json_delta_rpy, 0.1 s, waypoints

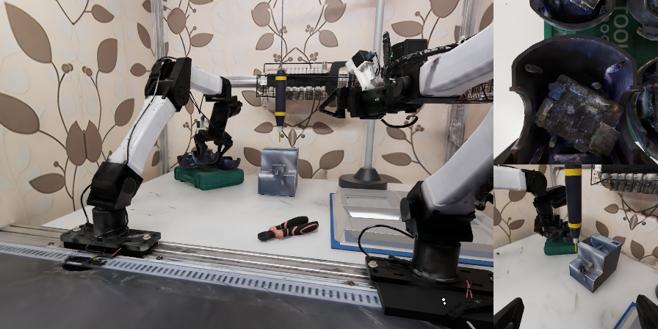R 274 -155 289, 69 71 -14, 72 -69 -2, 97. L 494 266 122, 24 33 -91, 78 -62 -2, 76. Camera -508 -114 287, 96 23 -18, 24 -97 0

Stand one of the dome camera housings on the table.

{"right": {"position": {"x": -0.1, "y": 0.2, "z": -0.1}, "rotation": {"roll": -0.3, "pitch": -0.2, "yaw": -0.4}}, "left": {"position": {"x": -1.7, "y": -1.1, "z": 1.9}, "rotation": {"roll": 0.3, "pitch": -1.0, "yaw": 0.2}, "grip": 0.64}}
